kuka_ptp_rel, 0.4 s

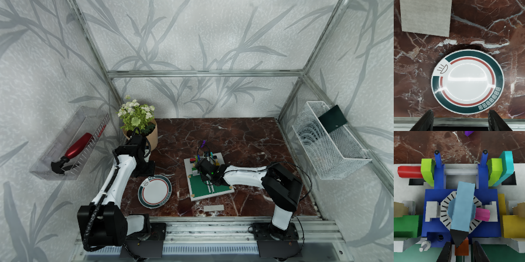R joints 56 105 61 -17 25 37, 292 -2 57, 58 12 -80, 20 -98 0, 23. L joints 1 74 62 -70 -1 0, 230 307 152, 13 0 -99, 1 -100 0, 59. Camera -125 54 902, 64 0 -77, 0 -100 -1

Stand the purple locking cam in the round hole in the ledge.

R: PTP_REL {A1 0.19, A2 -0.95, A3 0.70, A4 -2.93, A5 -0.07, A6 0.24}
R: GRIP(22.6)
L: PTP_REL {A1 -4.91, A2 2.70, A3 0.92, A4 6.88, A5 0.46, A6 -4.13}
L: GRIP(59.4)
